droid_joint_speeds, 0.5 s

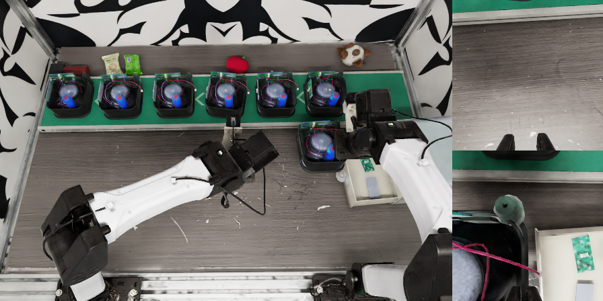R joints 2 83 60 -46 1 1, 327 -300 122, 36 0 -93, 1 -100 1, 3. L joints -57 109 88 -51 -23 -50, 285 -20 128, 48 -2 -88, -6 -100 -1, 17. Camera -17 -20 881, 41 2 -91, -1 -100 -2

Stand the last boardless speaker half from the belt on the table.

[0.35, -0.13, -0.37, 0.22, 0.16, 0.30, 1.00, 0.00, 0.00, 0.00, 0.00, 0.00, 0.00, 0.80]
